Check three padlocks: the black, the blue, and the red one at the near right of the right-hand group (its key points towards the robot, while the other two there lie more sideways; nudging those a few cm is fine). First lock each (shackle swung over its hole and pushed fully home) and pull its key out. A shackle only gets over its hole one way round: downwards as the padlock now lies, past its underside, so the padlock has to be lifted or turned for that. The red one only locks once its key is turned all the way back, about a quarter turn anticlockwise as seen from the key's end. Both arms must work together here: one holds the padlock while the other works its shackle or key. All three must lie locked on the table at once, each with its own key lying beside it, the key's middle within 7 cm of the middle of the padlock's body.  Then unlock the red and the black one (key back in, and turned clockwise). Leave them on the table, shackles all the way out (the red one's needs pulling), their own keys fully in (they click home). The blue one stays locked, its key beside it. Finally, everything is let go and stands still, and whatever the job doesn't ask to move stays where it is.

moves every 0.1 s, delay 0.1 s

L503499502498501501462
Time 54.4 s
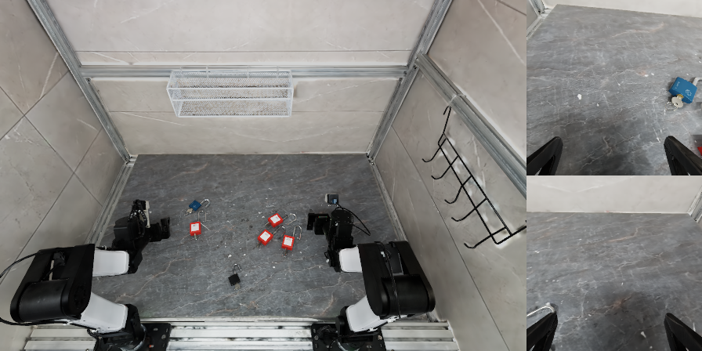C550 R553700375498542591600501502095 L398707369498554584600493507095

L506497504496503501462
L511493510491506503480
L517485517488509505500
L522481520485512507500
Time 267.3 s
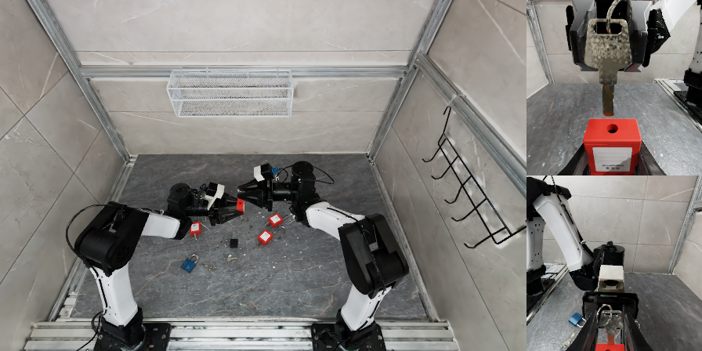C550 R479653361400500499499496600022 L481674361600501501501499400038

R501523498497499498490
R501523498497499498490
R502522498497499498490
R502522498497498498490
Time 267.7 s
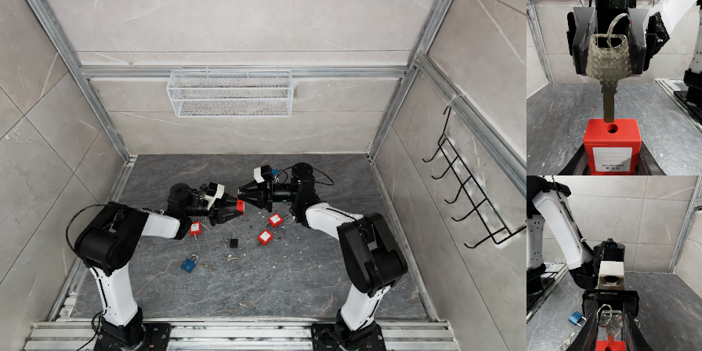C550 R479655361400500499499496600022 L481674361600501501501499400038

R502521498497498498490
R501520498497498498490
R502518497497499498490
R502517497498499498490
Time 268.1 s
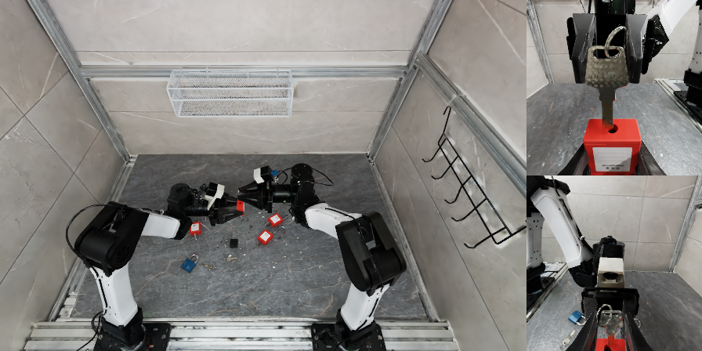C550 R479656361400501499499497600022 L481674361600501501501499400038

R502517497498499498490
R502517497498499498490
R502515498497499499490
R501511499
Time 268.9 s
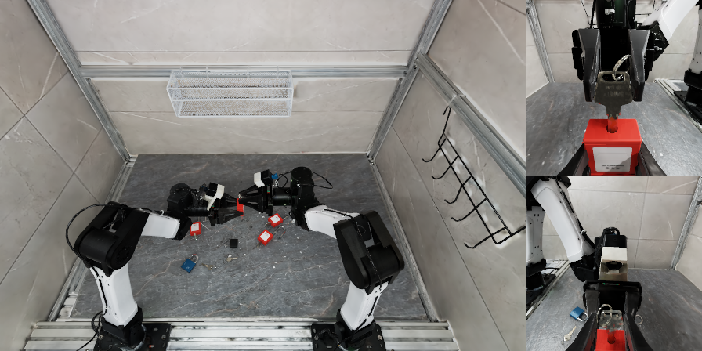C550 R479659360400501498498497600022 L481674361600501501501499400038

R500502500
R500502500
R500502500
hold
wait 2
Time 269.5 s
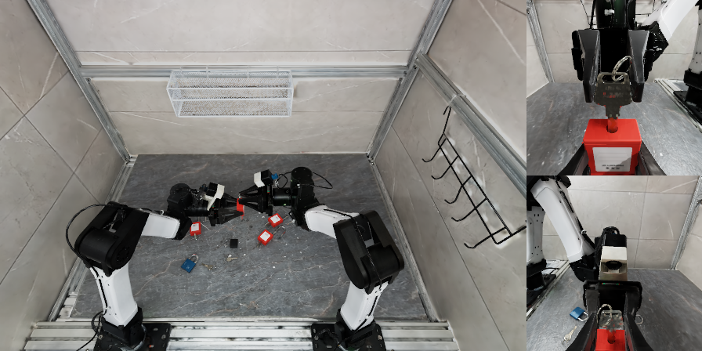C550 R479660360400501498498498600022 L481674361600501501501499400038

hold
R496501500
R492501500
R492502500499500499490
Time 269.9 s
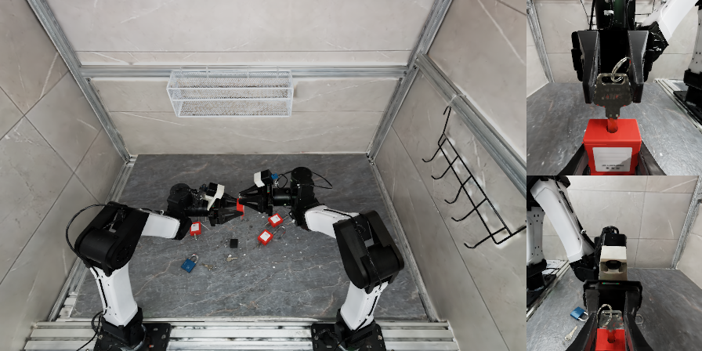C550 R479660360400501498498499600022 L481674361600501501501499400038

R495502502
R495504501498500498490 L500498501
R495506501497500498490 L500498501
R496509501496500497490 L500498501
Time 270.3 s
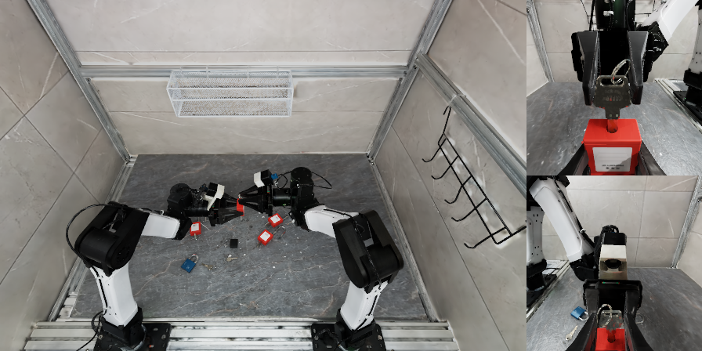C550 R479660360400502498498500600022 L481674361600501501501498400038

R497511500495500497490 L500498500
R498513500494500495490 L501497500
R499516500493500493490 L500496501
R501518499492500495490 L500496501
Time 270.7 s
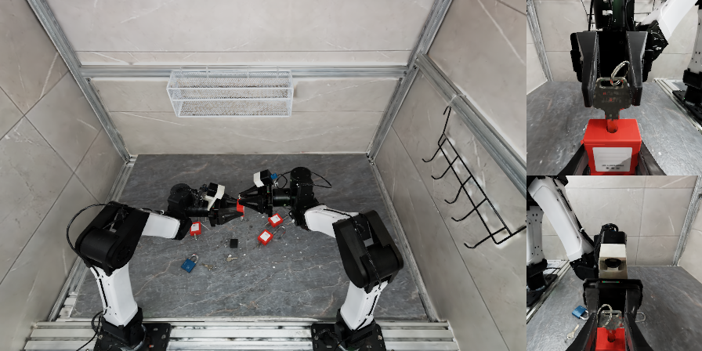C550 R479662361400503498498502600022 L481675361600502501501497400038

R503519498492500497490 L500495501
R504521496491500499490 L500494500
R503524495490500500490 L500494500
R502526495489499497490 L500494501
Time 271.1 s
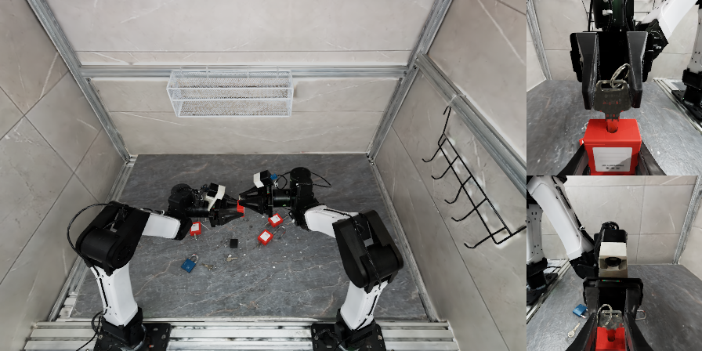C550 R479662360400502498499502600022 L481676360600502500500496400038

R501528495487499494490 L499494502
R500530495487499491490 L499494502
R500532495487500490490 L499494502
R500534494487500492490 L499494501
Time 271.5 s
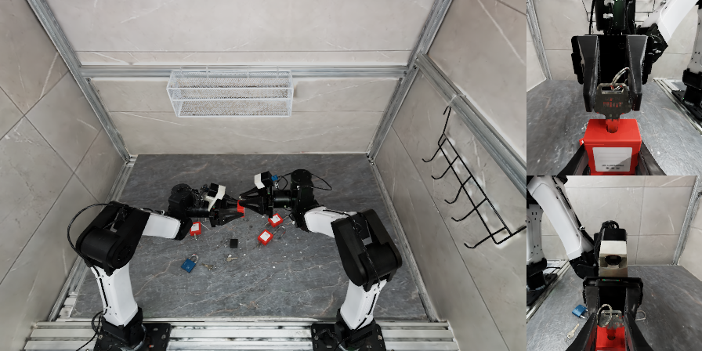C550 R479663361400503498499502600022 L481676361600502501501496400038

R501537494487500495490 L499494500
R502539494487499497490 L499494500
R502541494487499498490 L499494501
R501543494485499495490 L499495501
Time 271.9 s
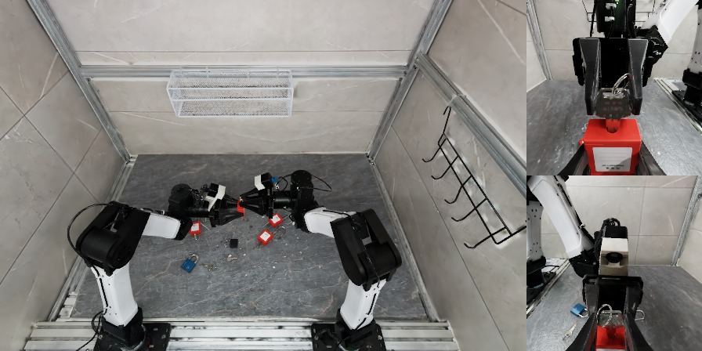C550 R479665360400501499499500600022 L481675361600502500500497400038

R500541494486499493490 L500495501
R500538494486499490490 L500494501
R499538494485500489490 L500494501
R500528497489500492490 L500494500
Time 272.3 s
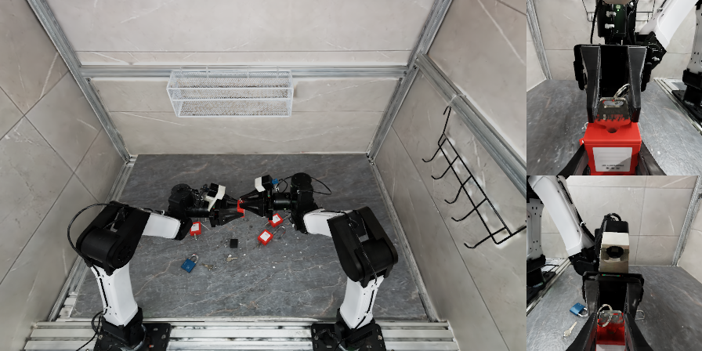C550 R479665360400502498498499600022 L481676361600502500500496400038

R500518499493500497490 L500494500
R500507500496500498490 L500495500
R499497500499500500490 L500496500
R499499500497500499490 L500497500
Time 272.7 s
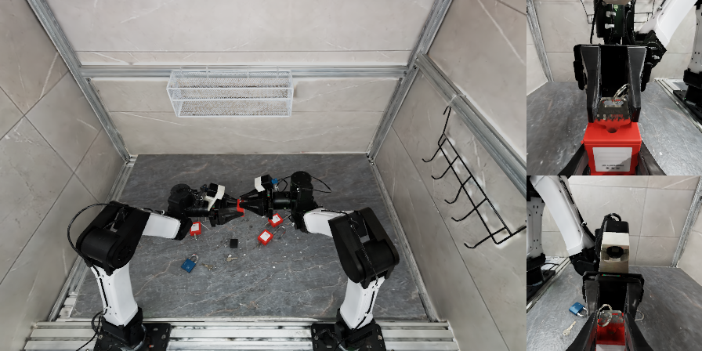C550 R479664360400501498498497600022 L481675361600501501501499400038

R499501500496500498490
R499502500496500498490
R499503499495500498490
R499504499495500498490
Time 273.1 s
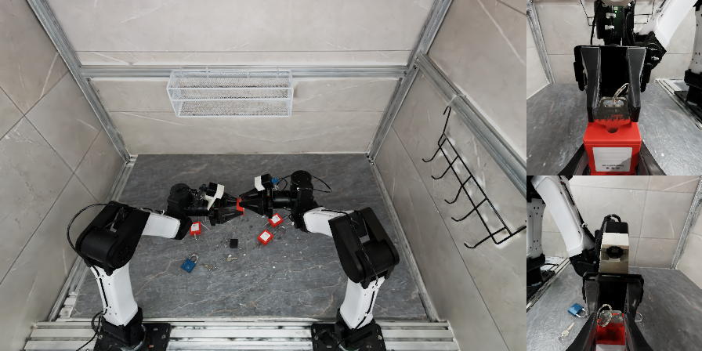C550 R479664360400501498497496600022 L481674361600501501501500400038

R500504499495500498490 L501501499
R500504499495500498490 L501501499
R499504499495500498490 L501502499
R500503499497507499490 L500501500498494500490
R500501500498513500490 L500501500499487499490
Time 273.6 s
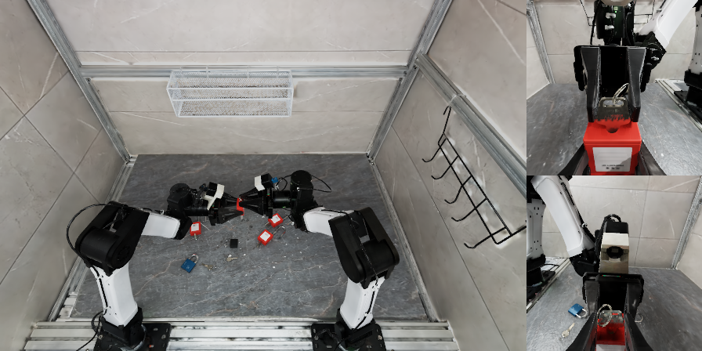C550 R479663360400501498498496600022 L481674361600501501501500400038

R500502500498519500490 L500501501499481499490
R500503502498523500490 L498503503499477499490
R499504505498526500490 L498503506500475499490
R500504506498526500490 L497504508499474498490
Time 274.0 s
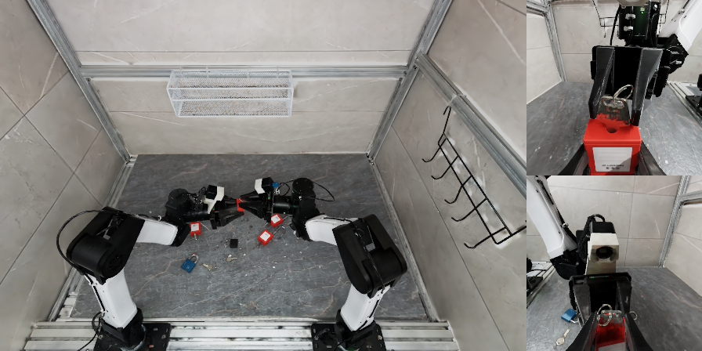C550 R480662359401499516516496599022 L481673360598501517517499402038

R500504506498526500490 L497504508500473498490
R500504506498526500490 L497504508500473498490
R500503505498526500490 L497503507500473498490
R500502504498526500490 L497502506500474497490
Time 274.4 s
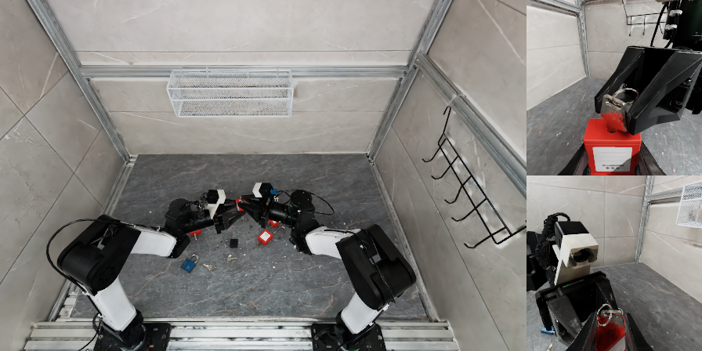C550 R480663360408499539539497592022 L481673361592502540540499408038

R499502503498525500490 L496502505500475497490
R499502502498525500490 L496502503500475497490
R499501500498524500490 L496501502501475497490
R499501499498524500490 L496501501501476497490
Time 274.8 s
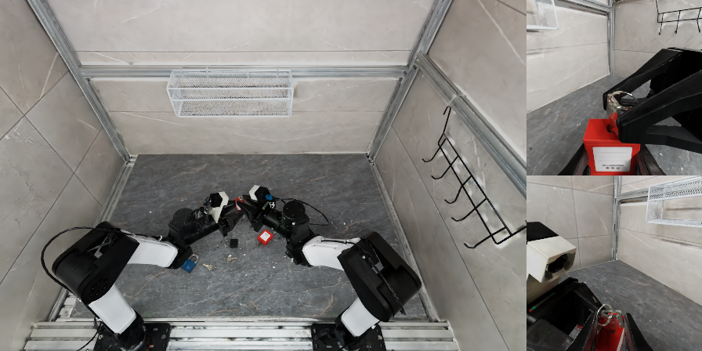C550 R479663361421499561561498579022 L480674363579503562562499421038

R500500498499516500490 L497501500501483497490
R500500497499509500490 L497501499501490497490
R499501496499503499490 L497501497501496497490
R499500495 L497501497501498497490
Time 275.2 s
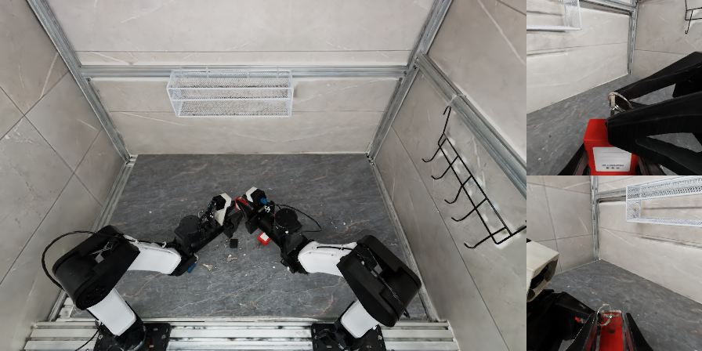C550 R480663362430499571571499570022 L480674364570503571571500430038

R499500495 L498501496501499497490
R499501495 L498501496501499497490
R499501496 L498501496501499497490
R499501497 L499501498
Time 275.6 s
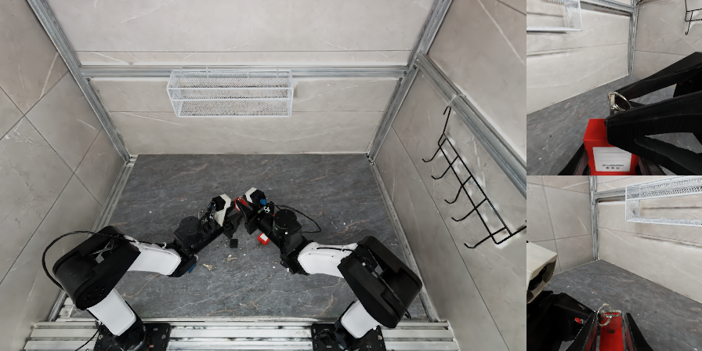C550 R479663361430499571571499570022 L480674363570501572572500430038

hold
R501502500 L500502501
R501503500 L500503501
R500503500 L500504501
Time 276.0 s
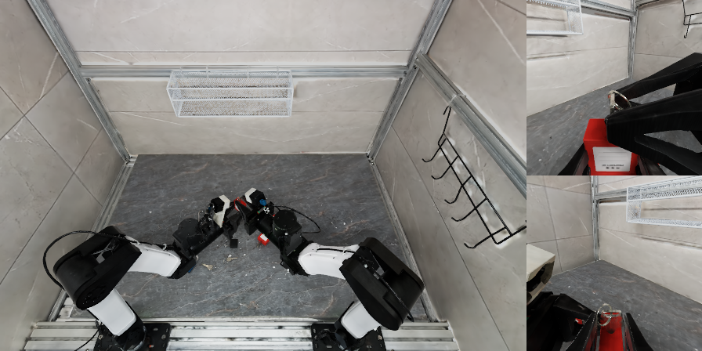C550 R479663361430499571571498570022 L480673362570500572572500430038

R500503500 L500503501
R500502500 L499502501
hold
hold
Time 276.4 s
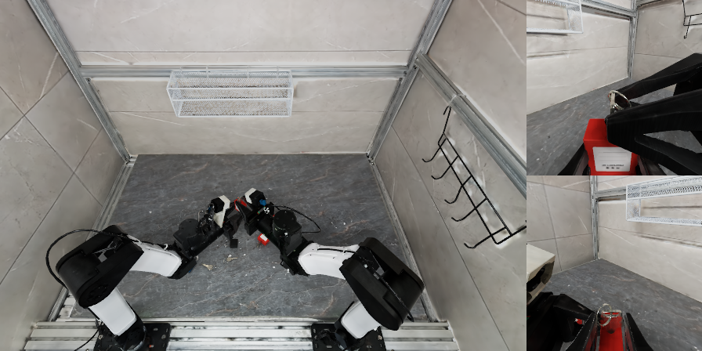C550 R479663361430500572572498570022 L480674362570500572572499430038

R500501500500500500518
R500501500500500500518
R500500500500500500513
R497499498 L503502499
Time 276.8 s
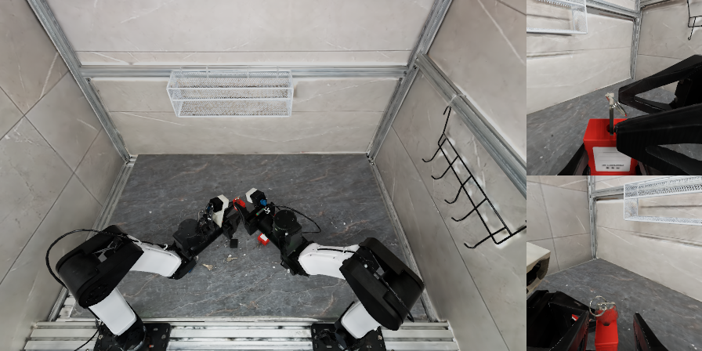C550 R480664361431500573573499569038 L479673363568499574574498432038

R497499498 L503502498500502502490
R497499498 L503502498500502502490
R497499498 L503502498
R497499498 L503502498
R503499493 L503502499
R508499488 L503502499
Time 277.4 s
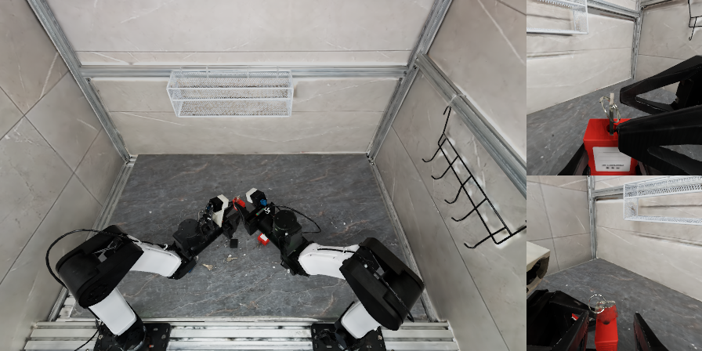C550 R480664361431500573573499569038 L479673363568499573573498432038

R518504479501498500493 L502495499
R526505474501499501493 L501488500
R523501479502499502489 L500486501
R509500497504500504492 L500473502
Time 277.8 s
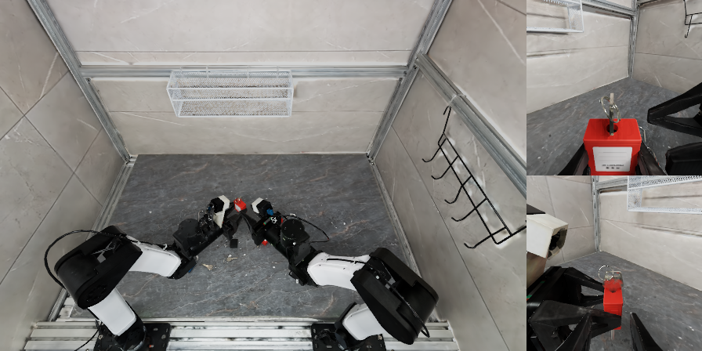C550 R486672351429509569570499572029 L480669362570496572572499430038

R497488516508501507500 L499481502497499503490
R492483524510502509500 L499493502493499506490
R494472522512503511500 L499509502490499508490
R493454524515504514500 L499518503489498509490
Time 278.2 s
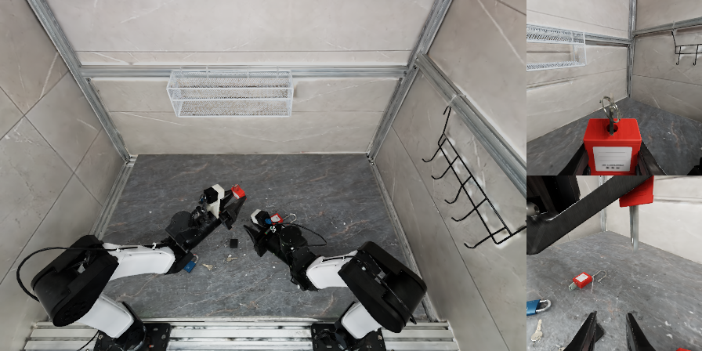C550 R484684352427518566567501574024 L480654362570486571571500430038

R492446526516505515500 L500524504488498510490
R491448526515505514500 L500522504489498509490
R493453524513505512500 L499518504491498508490
R495457522512505511500 L499516503492498507490
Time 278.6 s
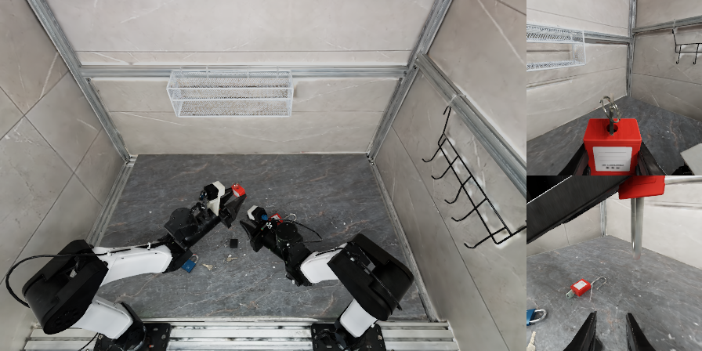C550 R481681355426513566567500574024 L480653362570490571571500430038

R498458520512505511500 L499518503492498507490
R498461520511505511500 L499520503492498507490
R498462520511505510500 L499521503492498507490
R496460521512505511500 L499521503492498507490
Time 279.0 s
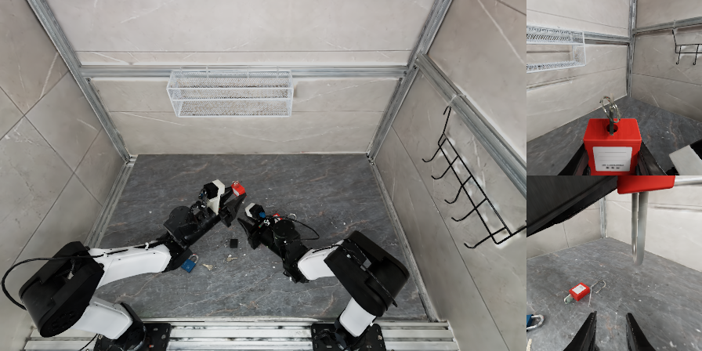C550 R479681357426513566567500574024 L480653362570491571571500430038

R497459520512505511500 L499520503492498506490
R500460518512505511500 L498518503493498506490
R502459516512505511500 L499516503494498505490
R502458516512505511500 L499513502496499504490
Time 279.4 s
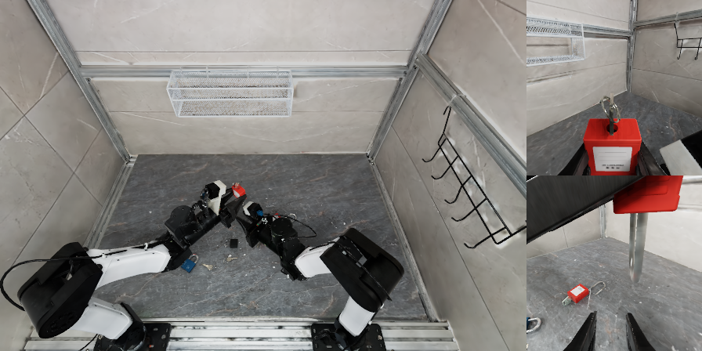C550 R478681358426513566567500574024 L480656362570496571571499430038

R502458515512505511500 L499509502497499502490
R502458515512505511500 L499505501
R501462512511504510500 L499502501
R503471509509504508500
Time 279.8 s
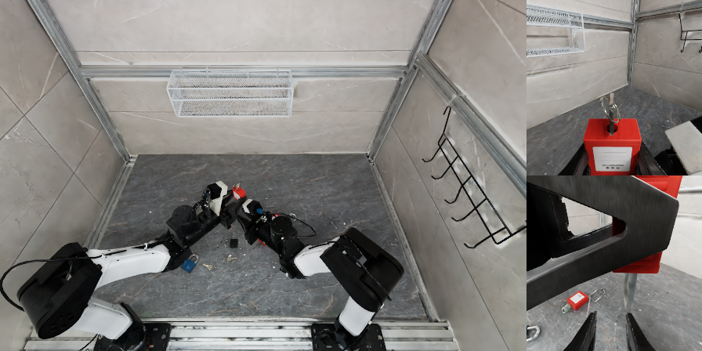C550 R477676360426506567567499574024 L480658363569500572572499431038

R504480506506504506500
R504487504504503504500
R502492502502501503500
R501496501
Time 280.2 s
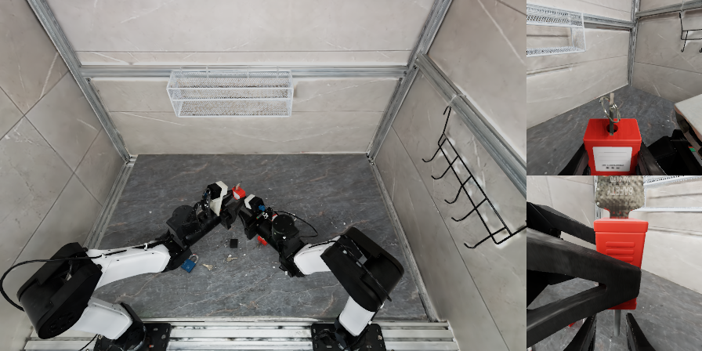C550 R478671361428499570570499572024 L480658363569500572572499431038

hold
hold
hold
R499502500
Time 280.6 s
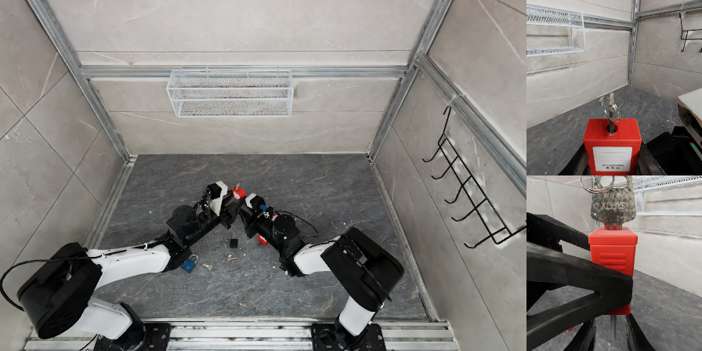C550 R478670362428498570570499572024 L480658363569500572572499431038

R499502499
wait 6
R500501500500500499475
R500501500500500499475
R500501500500500499492
R499501499
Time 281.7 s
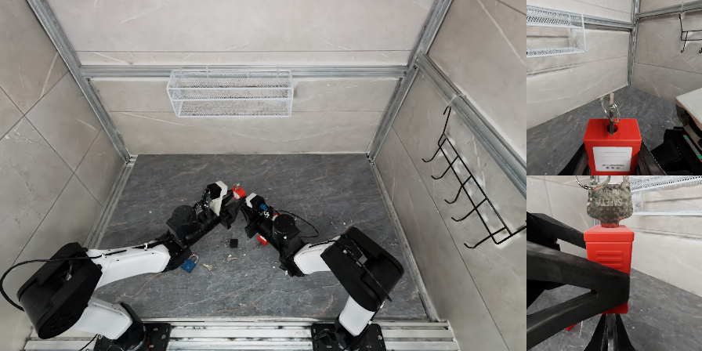C550 R479670362429498570570499571003 L480658363569499572572499431038

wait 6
R500505500
R500509500
R500513500
R500516499
R500514499
R501514498 L501501499
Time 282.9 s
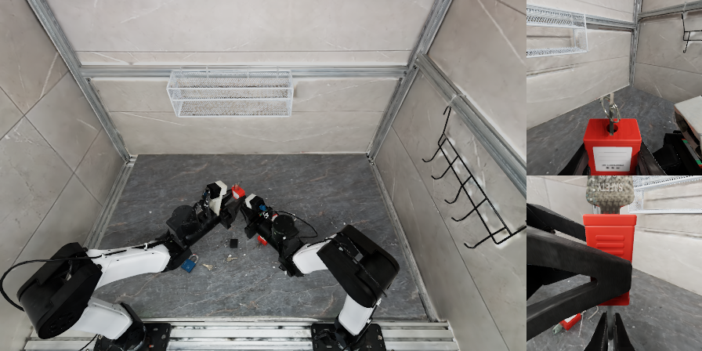C550 R478673362429498570570499571003 L479658363568499573573499432038

R502514498 L502501498
R502515497 L502501498
R502516497 L502501498
R503516497 L502501498
